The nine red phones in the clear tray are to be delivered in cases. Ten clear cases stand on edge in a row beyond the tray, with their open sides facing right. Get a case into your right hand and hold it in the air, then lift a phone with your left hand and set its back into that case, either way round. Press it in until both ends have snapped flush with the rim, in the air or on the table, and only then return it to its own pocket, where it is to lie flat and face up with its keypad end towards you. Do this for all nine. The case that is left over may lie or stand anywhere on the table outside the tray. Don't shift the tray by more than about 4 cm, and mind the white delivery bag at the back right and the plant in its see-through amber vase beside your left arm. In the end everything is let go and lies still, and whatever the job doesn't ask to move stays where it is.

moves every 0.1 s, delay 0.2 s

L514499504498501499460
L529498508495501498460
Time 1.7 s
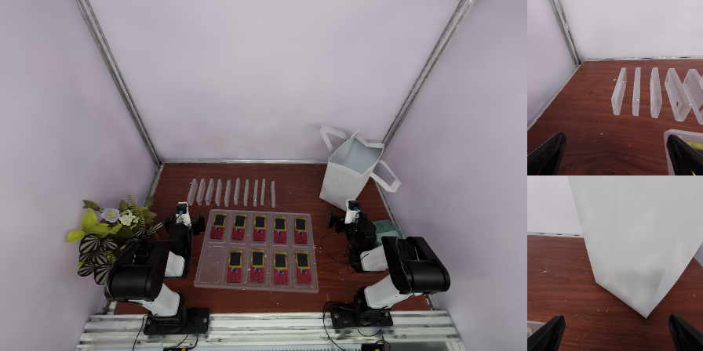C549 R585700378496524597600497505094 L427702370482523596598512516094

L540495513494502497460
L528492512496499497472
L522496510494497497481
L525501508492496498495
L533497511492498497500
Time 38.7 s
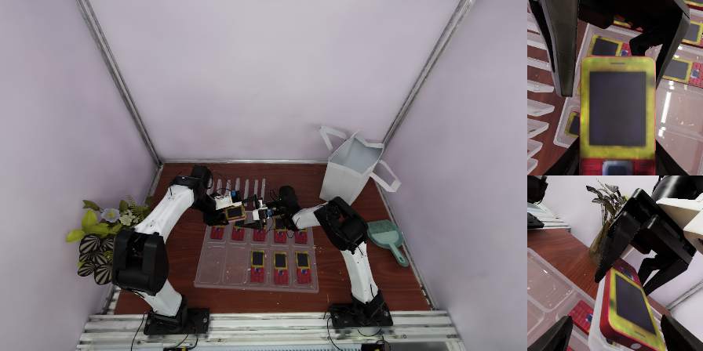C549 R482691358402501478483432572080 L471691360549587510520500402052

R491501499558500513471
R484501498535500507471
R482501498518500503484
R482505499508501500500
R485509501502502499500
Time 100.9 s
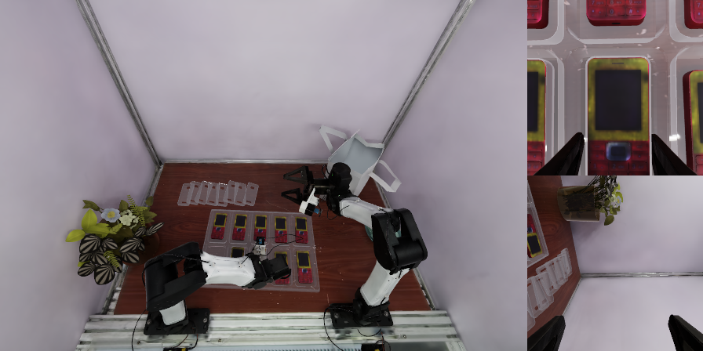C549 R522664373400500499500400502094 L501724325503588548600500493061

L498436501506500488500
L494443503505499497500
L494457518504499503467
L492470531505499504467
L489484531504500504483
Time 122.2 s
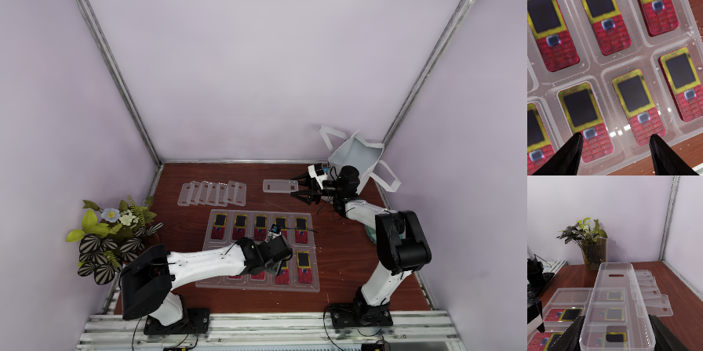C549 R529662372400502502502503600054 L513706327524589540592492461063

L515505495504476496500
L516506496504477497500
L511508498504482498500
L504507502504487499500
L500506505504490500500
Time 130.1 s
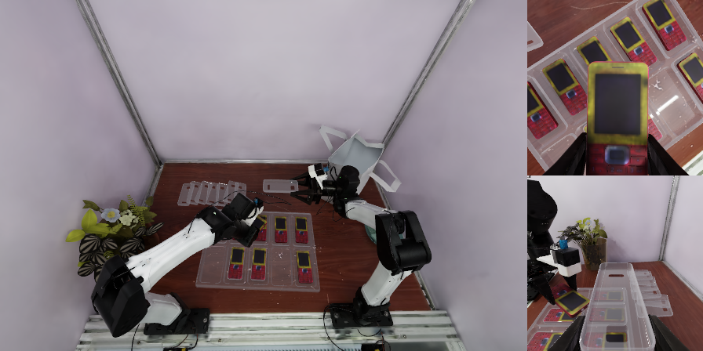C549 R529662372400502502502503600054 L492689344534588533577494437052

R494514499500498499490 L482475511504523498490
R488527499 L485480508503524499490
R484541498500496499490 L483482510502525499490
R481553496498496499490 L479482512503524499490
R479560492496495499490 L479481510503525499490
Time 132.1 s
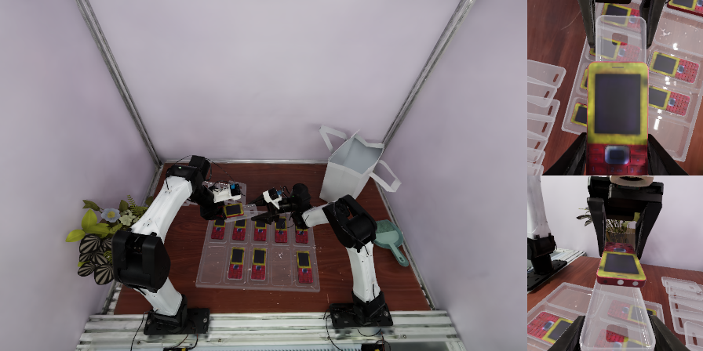C549 R493686360403500477477496597054 L470682360546588507520498402052

R482516498494501496490 L500498499
R485518499494501496490 L500498499
R487518499494501496490 L500498498
R487518498495501496490 L500498498
R486517497495501497490 L500498498
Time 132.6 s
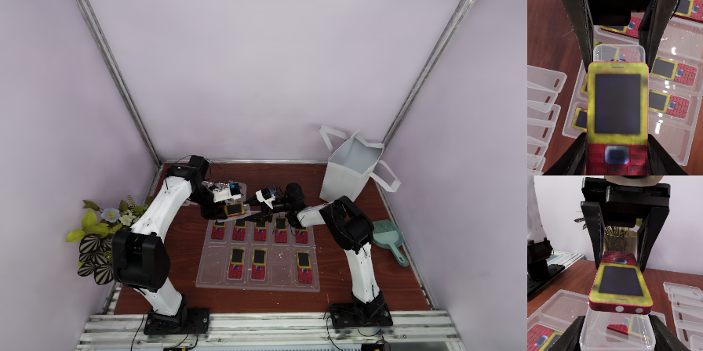C549 R487684359403500477477496597054 L470682361549587508519498402052

R486517497495501497490
R489518497495501497490
R492518498496501497490
R495519499495501496490
R495519500495501496490
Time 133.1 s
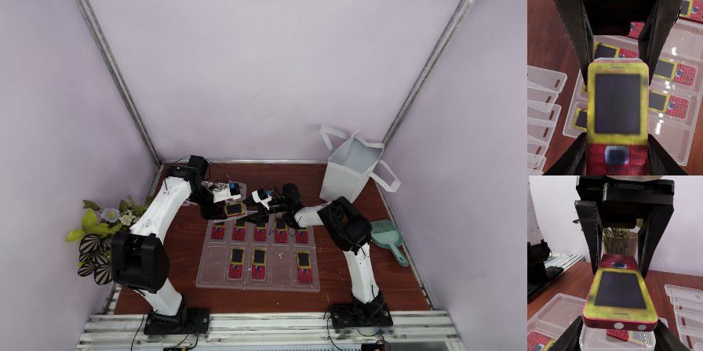C549 R484684358403500477477497597054 L470681360549587508519498402052

R495519499495500497490
R495518499496500497490
R496516499497500497490
R498510499
R499504500
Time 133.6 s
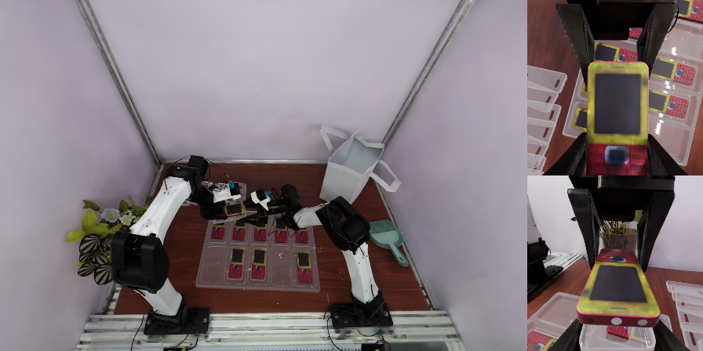C549 R483687358403501477477500597055 L470681360549587508519498402052

R500501500
hold
hold
hold
hold
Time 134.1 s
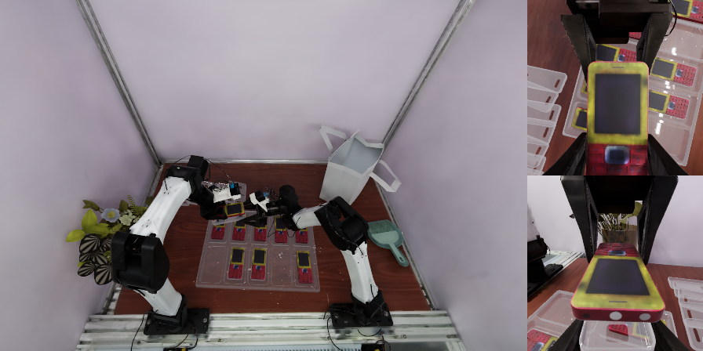C549 R483688358403502478478501597055 L470681360549587508519498402052

L500504500501499501490
L500507501
L500509502
L499509505503498501490
L499509506504498501490
L499508507504498501490
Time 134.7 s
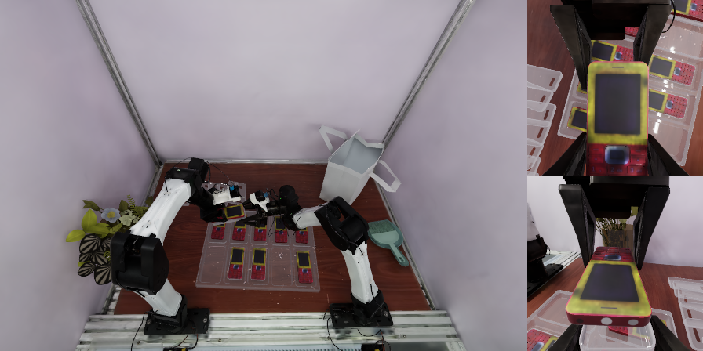C549 R483688358403502478478501597055 L470684359549587507519497402052

L500504508504498501490
L500502508504499501490
L500500507503499501490
L500500506503499501490
L499500505
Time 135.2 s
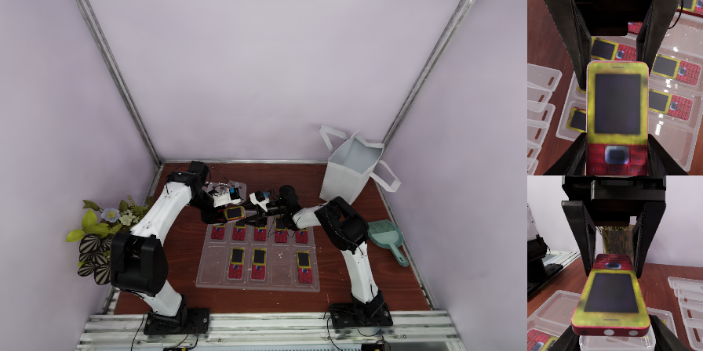C549 R483688358403502478478501597055 L470686359549587509520498402052

L500500505
L500500504
L500500503
hold
hold
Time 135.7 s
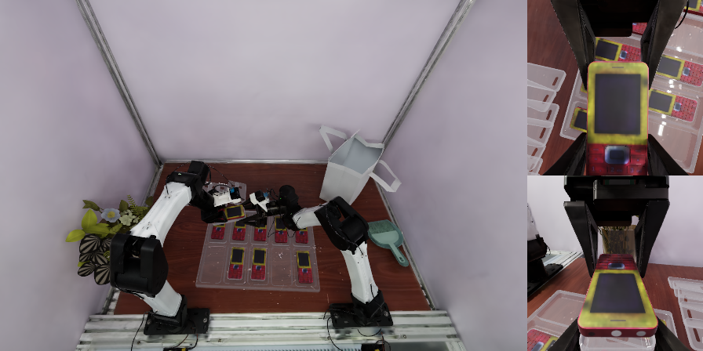C549 R483688358403502478478501597055 L470686360548587511521501402052

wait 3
L500502500
L500503500
L500503500499500500521
L500502499499500500521
L500502499499500500519
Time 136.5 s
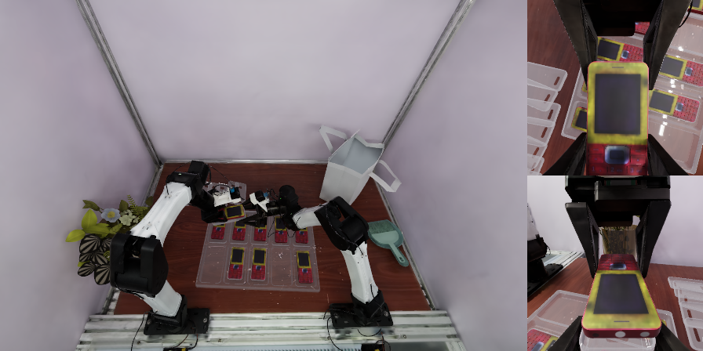C549 R483689358403502478478501597054 L470686361548587511521501402052

L500502499
L500502499
L500502499
L500509499
L500516500
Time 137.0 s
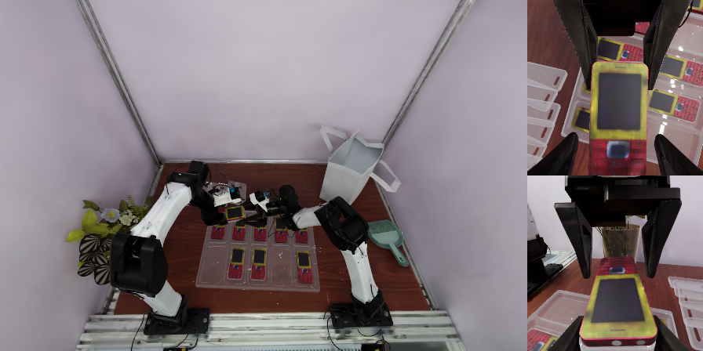C549 R483689358403503478478502597054 L470686361548587511521501402072

L500516500
L501511502
L501504504502500500460
L501502503502500500460
L500501502501500500460
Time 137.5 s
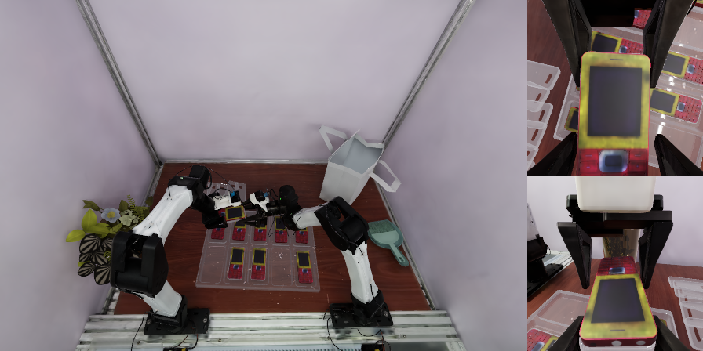C549 R483689358403503478478502597054 L470691360548587510521500402063

L501501502501500500460
L501501502501500500460
R500500500500500501527 L501501502
R500500500500500501527 L501501502
R500499500500500501523 L500500502
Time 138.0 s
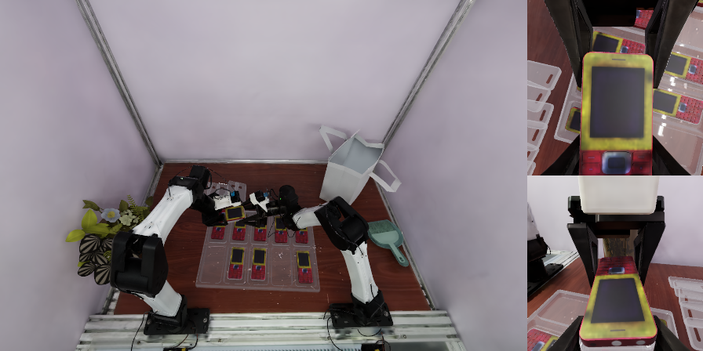C549 R483689358403503478478501597056 L470691360548587511521500402054

hold
R500503500
R500504500
R500504500520500504500
R500503500543500509500
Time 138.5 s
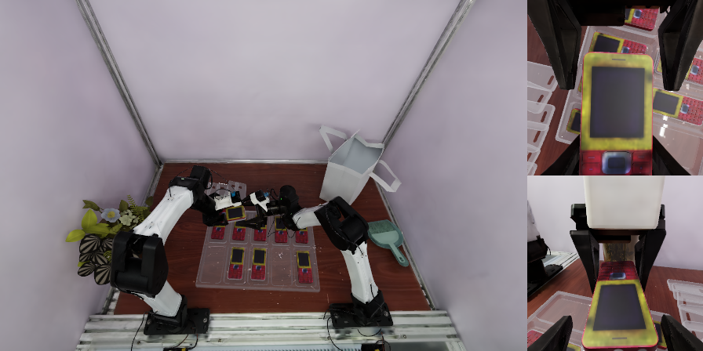C549 R483688358403501478478500597080 L470691360548587511521501402054

R500502500562500513500
R500501500572500515500
R500501500576500516500
R500501500578500517500
R500501500579500517500
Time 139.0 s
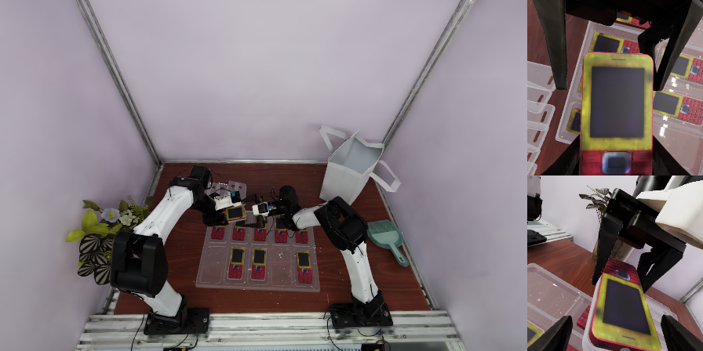C549 R483690358402501478481447582080 L470691360548587511521501402054

R500501500580500517500
R491500498558500512470
R484500496535500507470
R482500497517500503484
R483502498508501500500
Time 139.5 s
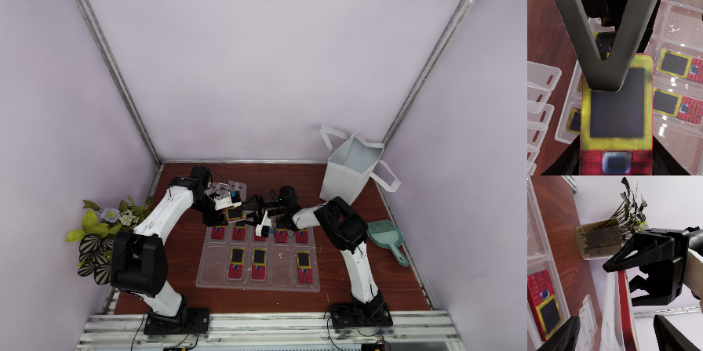C549 R481691359403499477498401513059 L470691360548587511521501402054

R486504501503502499500
R488504502501503498500
R489504502500502498500
R490504502499502498500
R491504503
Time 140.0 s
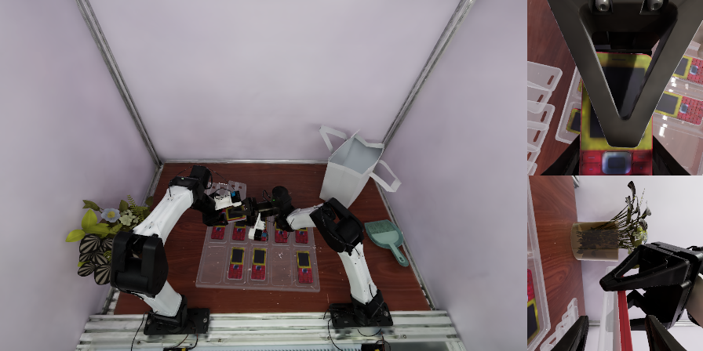C549 R475690357403499476501400501051 L470691360548587511521501402054

R494505503499502498490
R497505503499502498490
R499504503499502498494
R499503502
R499503502
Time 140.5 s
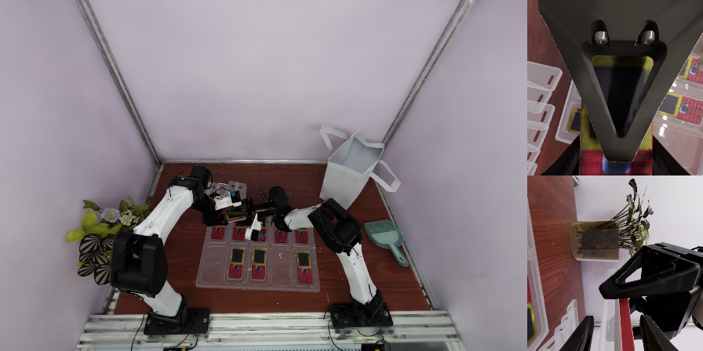C549 R473691357403499477500400501041 L470691360548587511521501402054

R499503502
R500502501499501499483
R500501501500500500483
R500500500500500500492
hold
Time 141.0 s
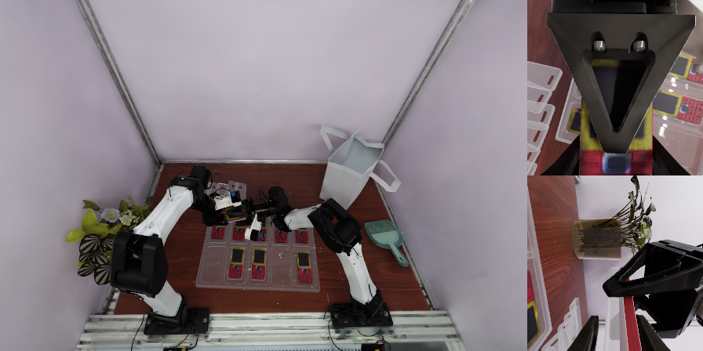C549 R473691358402500478499400502029 L470691360548587511521501402054

hold
hold
L501500500500500499514
L501500500500500499513
L501500500500500499512
hold
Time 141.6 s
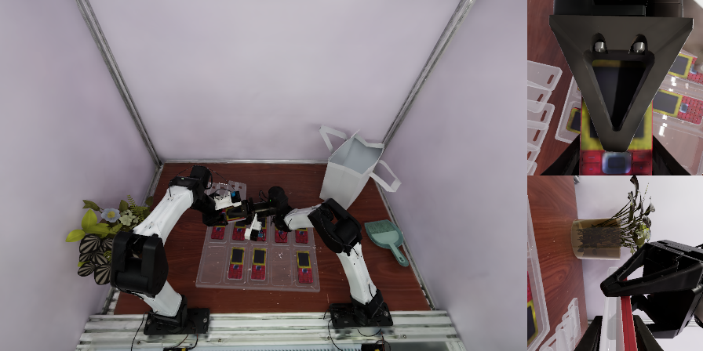C549 R473691358402500478499400502025 L470691360547587511521501402060

hold
hold
R500499500501500501476 L501497500
R500499500501500501476 L500495500
R500499500501500501489 L500495500
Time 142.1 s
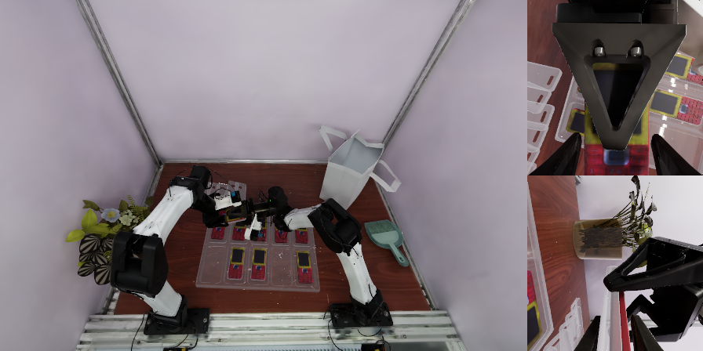C549 R473692358402501478498400503018 L470691360548587511521501402066

R500499500500500501489 L500496499
R500499500500500500489 L500499497
L499500497
L499500497
L499500497
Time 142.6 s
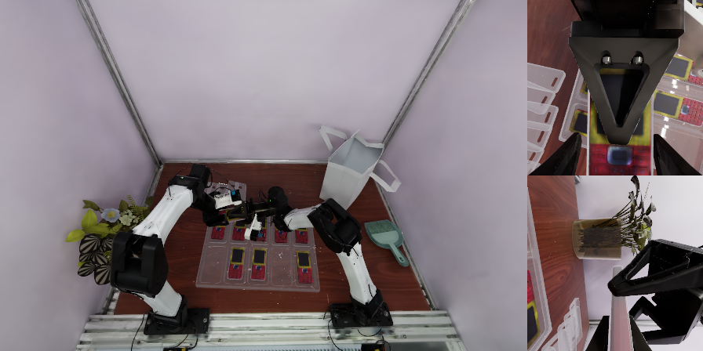C549 R472692358402501478499400502012 L471690361548587512521502402066

L499500497
L500499498
hold
hold
hold
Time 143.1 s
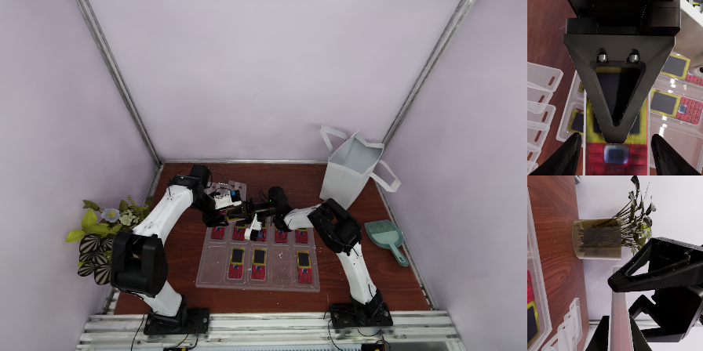C549 R472692358402501478499400502012 L470690360548587511521501402066

hold
hold
L499500501500500500460
L499500501500500500460
L500500500500501500460
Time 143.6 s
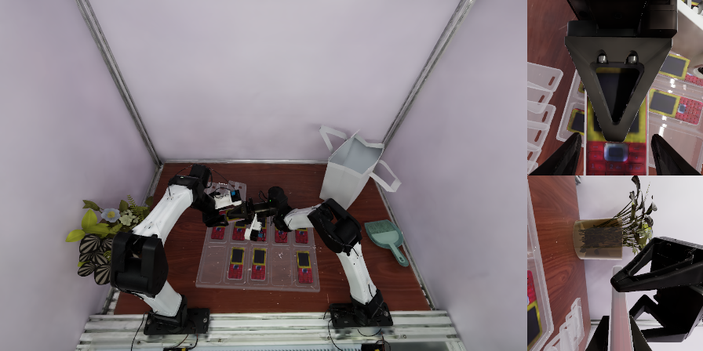C549 R473692358402501478498400503012 L470690360548587511521501402061

L501500500500501500460
L500500500500500500460
R500498500501500501539
R500498500501500501539
R500498500501500501528
